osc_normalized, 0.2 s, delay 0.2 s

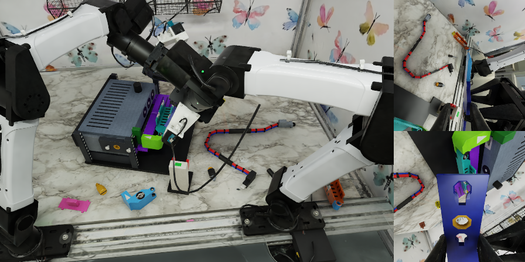R 219 -96 230, 68 16 -72, 35 79 51, 40. L 280 -81 261, -35 -78 -52, -66 -20 73, 26. Camera -307 -70 685, 69 -6 -72, -10 -100 -1

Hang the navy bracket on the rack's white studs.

[0.002, -0.003, 0.003, -0.004, -0.006, -0.011, 1.00, -0.010, -0.029, -0.017, 0.000, 0.000, 0.000, 0.61]
